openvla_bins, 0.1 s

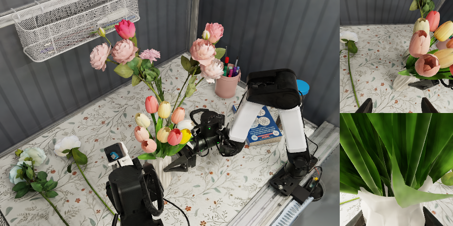R -23 145 916, -88 37 -30, -48 -63 61, 60. L -80 136 698, -12 -33 93, 92 -39 -2, 57. Camera 891, 0 -69 -72

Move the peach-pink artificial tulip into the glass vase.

128 128 128 128 128 128 150 134 128 126 132 132 132 160
